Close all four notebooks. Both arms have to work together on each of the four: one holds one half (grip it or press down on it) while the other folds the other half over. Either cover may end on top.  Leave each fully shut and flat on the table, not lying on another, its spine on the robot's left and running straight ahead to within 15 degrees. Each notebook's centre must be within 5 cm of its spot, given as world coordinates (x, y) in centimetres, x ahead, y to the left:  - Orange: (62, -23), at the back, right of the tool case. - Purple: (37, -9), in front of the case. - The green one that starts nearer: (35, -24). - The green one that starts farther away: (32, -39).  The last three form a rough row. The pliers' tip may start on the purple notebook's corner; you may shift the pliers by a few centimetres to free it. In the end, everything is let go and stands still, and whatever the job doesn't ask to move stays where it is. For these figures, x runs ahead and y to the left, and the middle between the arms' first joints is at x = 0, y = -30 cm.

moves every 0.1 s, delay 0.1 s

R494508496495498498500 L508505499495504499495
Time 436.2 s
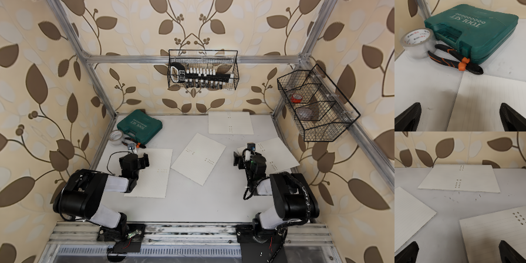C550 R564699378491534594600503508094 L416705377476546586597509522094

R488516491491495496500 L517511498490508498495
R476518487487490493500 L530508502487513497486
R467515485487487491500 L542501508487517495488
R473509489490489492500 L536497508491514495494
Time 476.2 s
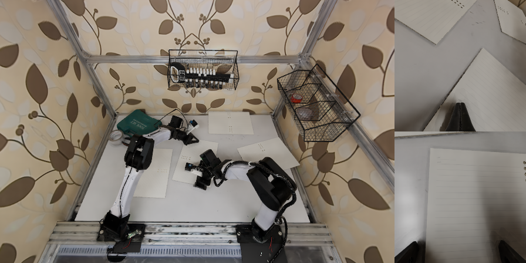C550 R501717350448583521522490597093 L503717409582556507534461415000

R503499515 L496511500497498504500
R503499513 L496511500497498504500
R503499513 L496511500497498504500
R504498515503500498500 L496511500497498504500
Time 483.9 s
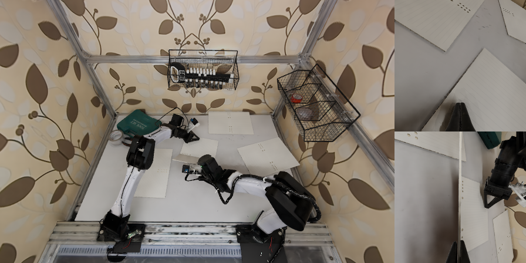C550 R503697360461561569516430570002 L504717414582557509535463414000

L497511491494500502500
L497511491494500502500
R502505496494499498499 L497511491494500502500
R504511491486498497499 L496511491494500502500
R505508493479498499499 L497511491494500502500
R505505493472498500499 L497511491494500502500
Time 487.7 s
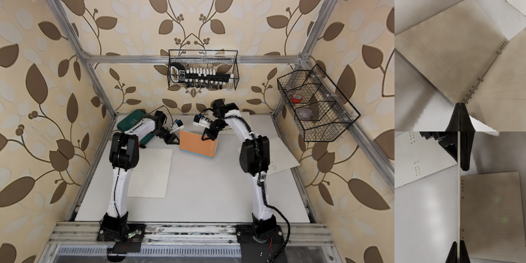C550 R509687391443582497530524592002 L475707398569572496538458418000

R493504512490515505499 L479426499522507492500
R491503517490517507499 L474427493522508493500
R492504514491514506499 L483432499521506492500
R492504516491514507499 L481436498522507493500
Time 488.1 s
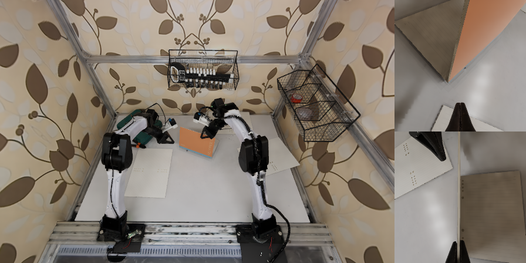C550 R507687395441581500539528587002 L466701395568573497536462415000

R491504517491516507499 L478440497523509494500
R490504520491517508499 L473442494523509494500
R489504521491518509499 L466446496525509495500
R488504522490519510499 L464451496527510495500
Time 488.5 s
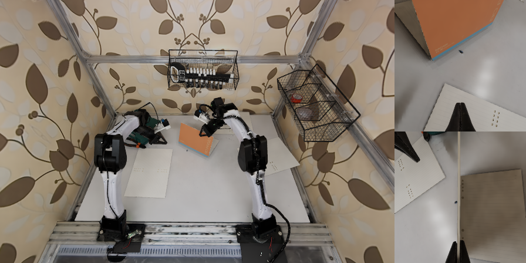C550 R506688399439579505550533580002 L456698391567574497531468411000

R488504522491518510499 L468455497528511496500
R487503522491518511499 L471465500528511496500
R486503523492518512499 L472473504529512497500
R486504522492518512499 L474477507529511497500
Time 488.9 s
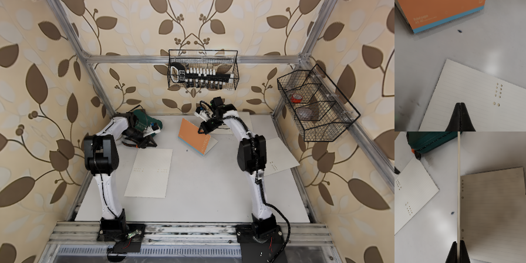C550 R504688405437577512561539569002 L443699387566575498524476406000

R486506521492517512499 L478483510528510497500
R487508521491517512499 L481489514528509497500
R487508521492517512499 L483493517527508497500
R485510524492520513499 L487496518524507496500
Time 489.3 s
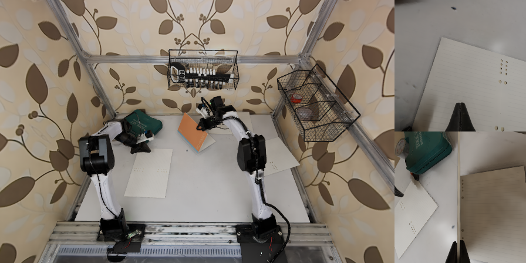C550 R502688411434572520568547556002 L434707383565576498516484403000

R482512526492522514499 L489499518520505495500
R479510529492524514499 L495493518517503495500
R476508532494525514499 L500484517514501495500
R474509533495526515499 L503474520515500495500
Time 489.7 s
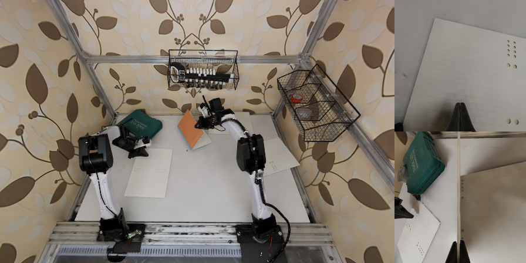C550 R498690417432567530573557538002 L430714381565576497511487401000

R475513533495527515499 L503470522515499495500
R475517533495526514499 L504470522515499495500
R475517533495525514499 L504470522515499495500
R475517530496522513499 L504470522515499495500
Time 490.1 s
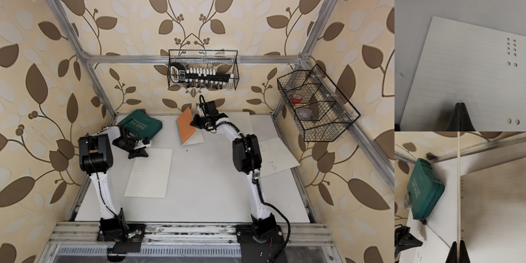C550 R491693424433561542572567518002 L430715381565576497510487401000

R476513528497520512499 L504470522515499495500
R478504525500516511499 L504470520514499495500
R480504521500513509499 L504471517512499495500
R485502517501509510499 L503474514510499496500
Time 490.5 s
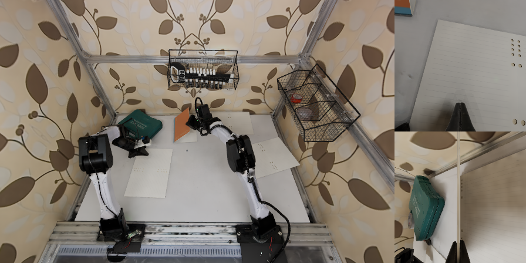C550 R485698429436558550568573504002 L430713383566575501510493401000

R487501515502506511499 L502483509506499497500
R492501512502503511499 L501494504502500498500
R495503509503501512499
R499509505501501511514 L500503499
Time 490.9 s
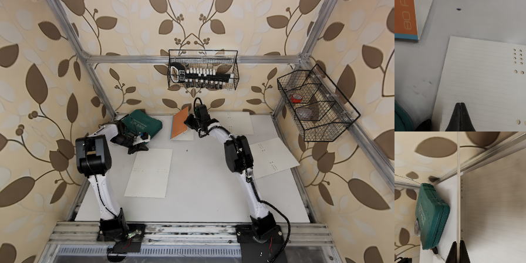C550 R482697432434553554563578501002 L431707387568573508510501401000

R502513504500501510505 L500505497
R501507504500501509510 L500505497
R502502505500501507506 L500505497
R504504505501500506520 L500505497
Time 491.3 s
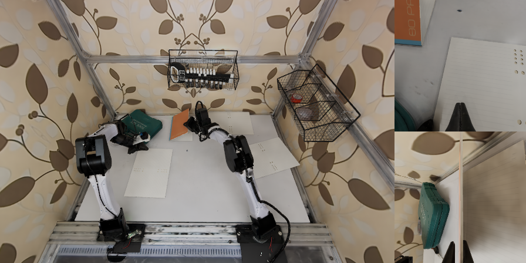C550 R481701431431549553558581500011 L431706387568573508510502401000

R507506505501500504514 L500505497
R513515504500501503516 L500505497
R518520504500501502509 L500505498
R522519503499501502506 L500504498
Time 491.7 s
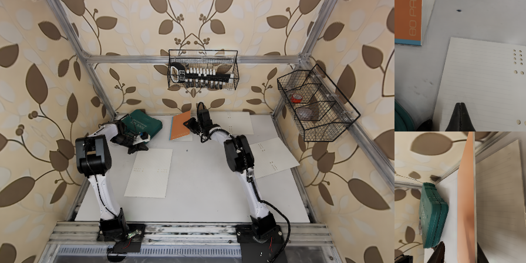C550 R484704431430548553557582500034 L431706387568573508510501401000

R524513503 L500503499
R517504504
R514493504503500502500
R510484504504499502500
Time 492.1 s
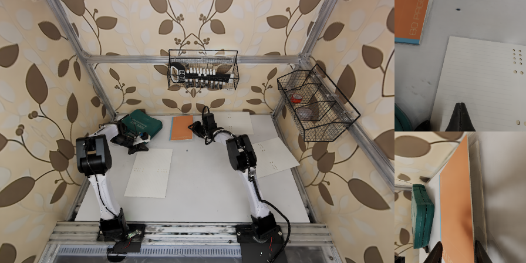C550 R491712431431551552557582495037 L431707386568573507510500401000

R510480504504499502500
R509477503504499502500
R509477504504500502500
R509479503503500502500
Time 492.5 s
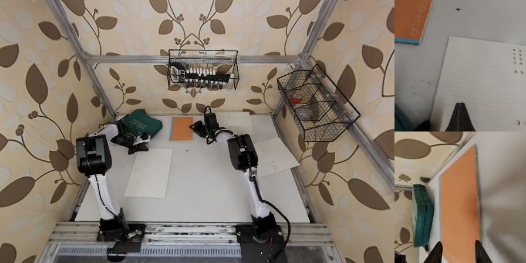C550 R493710431431550552557582496037 L431707386568573507510500401000

R508482502503500502500
R509484501
R509484502
R507484503
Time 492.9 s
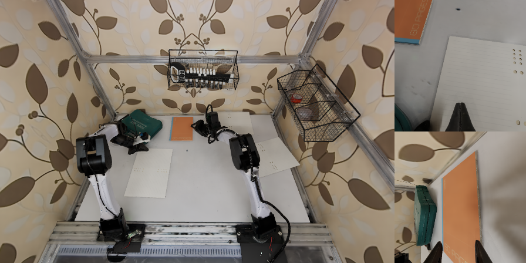C550 R495708431431549553556583496037 L431707386568573507510500401000

R504485503
R502487502
R502487502
R502487502
R502488502
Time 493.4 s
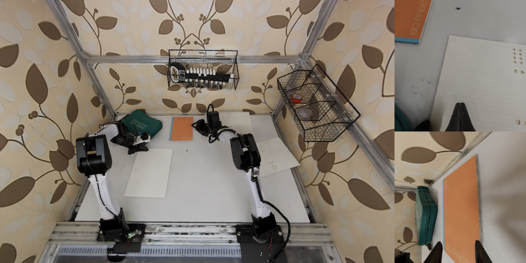C550 R496707431431549553556583497037 L431707386568573507510500401000

R502491502
R501496501
hold
R500502500
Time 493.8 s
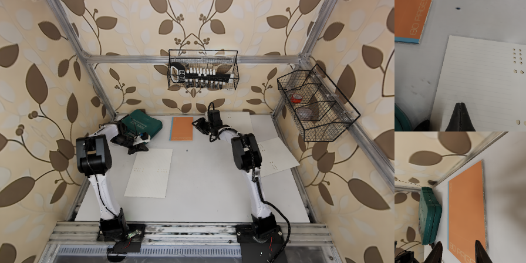C550 R497704432430547554555583498037 L431707386568573507510500401000

R500502500
R500502500
R500502500
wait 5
R496500494502497498500
R493498488505494496500
R486495476508489493508
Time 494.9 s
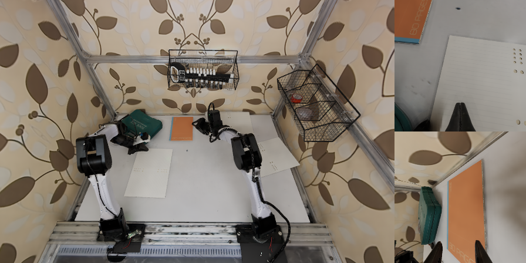C550 R497705431430547553556583499037 L431707386568573507510500401000

R482487468512485491508
R481482475511487494505
R476480471512486493506
R476485468512485492506
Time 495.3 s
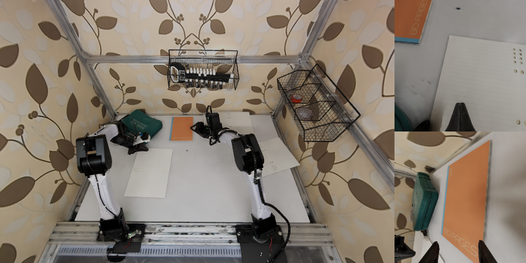C550 R494704423428549549561578511046 L431707386568573507510500401000

R481492470509487493500
R479493468510486492507
R479493465511485491506
R483495469509487492500
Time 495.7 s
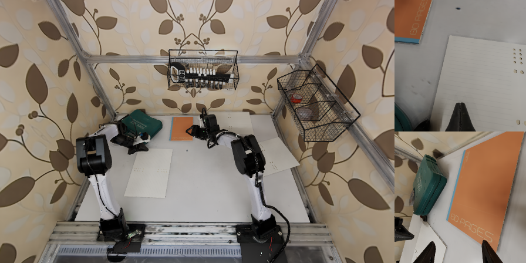C550 R489702414426551544565572526055 L431707386568573507510500401000

R480493467510486492506
R479494465510485491506
R484497469508488491500
R482498466508487490507
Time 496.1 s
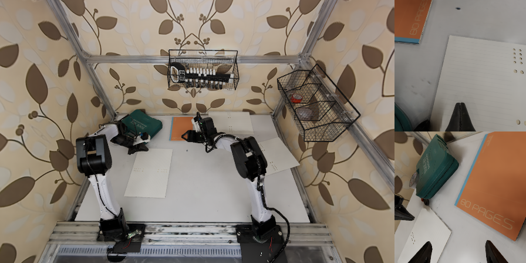C550 R484700404424552539565564542062 L431707386568573507510500401000

R482500463509487489507
R487502469507489490500
R485503467507488489506
R484504465509487488506
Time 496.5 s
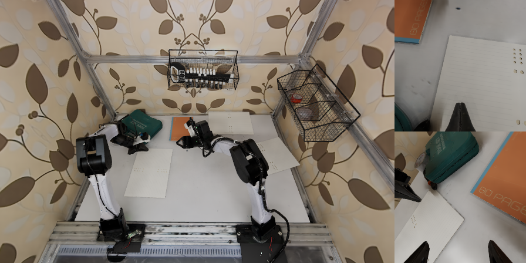C550 R478699394423554533562554557070 L431707386568573507510500401000

R489505470507490490500
R486505465507488489506
R485505464508488488506
R489505471507490489500
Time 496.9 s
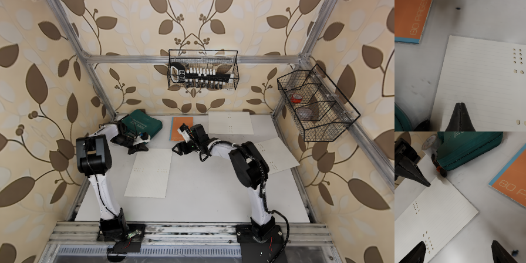C550 R474699385423558528558544569078 L431707386568573507510500401000

R487506466508489489507
R487507465509488488507
R491508470506490489500
R488507467507488488505
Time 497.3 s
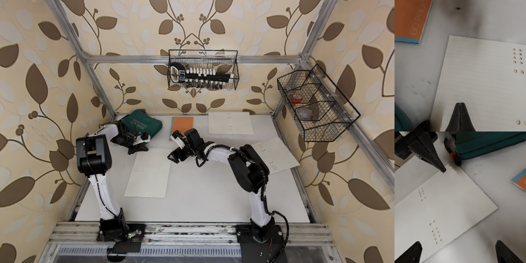C550 R468700374425562524552532579086 L431707386568573507510500401000

R488508465509488488505
R491508471507490489500
R488508466507489489500
R487508466508488489500
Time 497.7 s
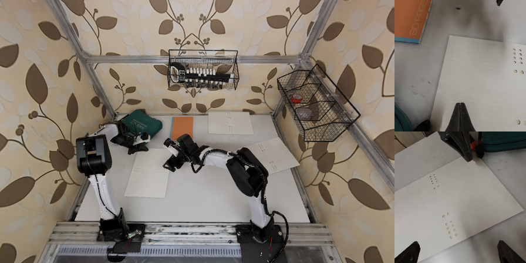C550 R463701365427566520543521588091 L431707386568573507510500401000

R490507471507490490500
R488506467508489490500
R487507465508488489500
R490506471507490490500
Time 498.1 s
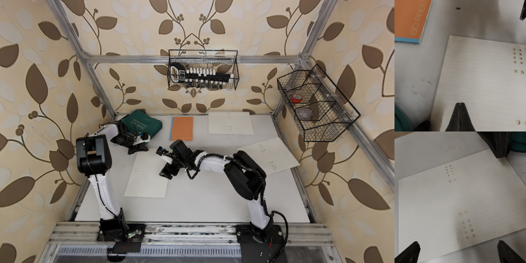C550 R458702355430569516532511594091 L431707386568573507510500401000

R488507468508489490500
R487506470508489490500
R487504473508490491500
R486504475507490492500
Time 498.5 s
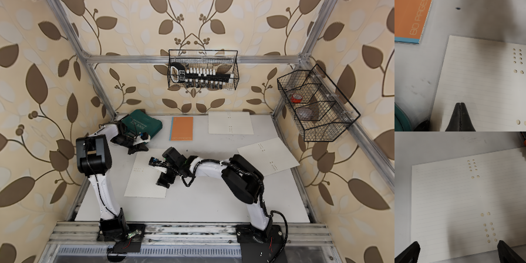C550 R454704345433573513520501598091 L431707386568573507510500401000

R489506480506492492500
R491508483505494492500
R493511485504495492500
R495513486503496493500
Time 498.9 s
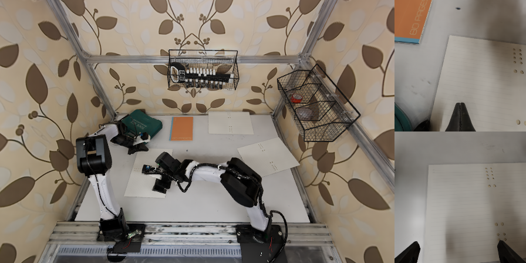C550 R450702338434574512510493599091 L431707386568573507510500401000

R497515490501497493500
R497515491501498493500
R497516491501498493500
R496516490501497493500
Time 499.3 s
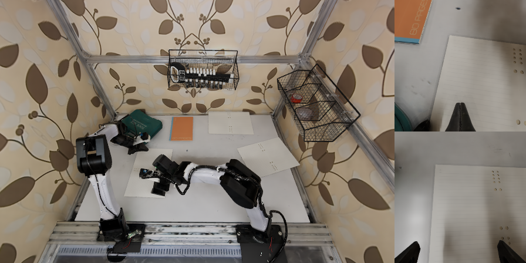C550 R449702336435575512506490599091 L431707386568573507510500401000

R496517489501497492500
R497516491501498493500
R498516493500499493500
R500515495499500494500
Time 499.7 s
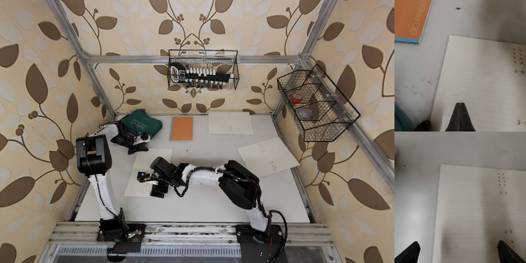C550 R447703333436576511503488599091 L431707386568573507510500401000

R500515497499500494500
R500515497499500495500
R500514497499501495500
R500514497499501495500
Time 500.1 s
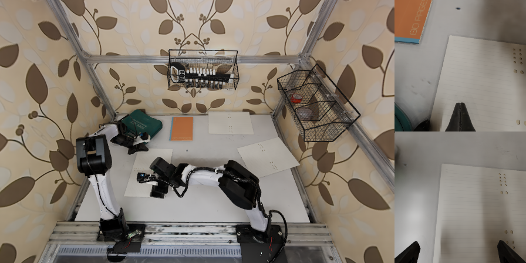C550 R447703333437577512502487599091 L431707386568573507510500401000

R500513497499501495500
R501508498499500497500
R501503499
hold
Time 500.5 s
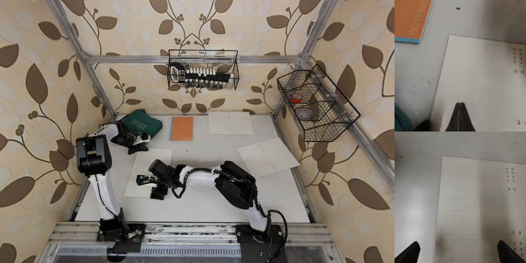C550 R447707332440579511502488599091 L431707386568573507510500401000

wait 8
R499502501500501500500 L500504500
R498506501 L500507500
R496513502499502500500 L500515501
R494521503499503501500 L500522502
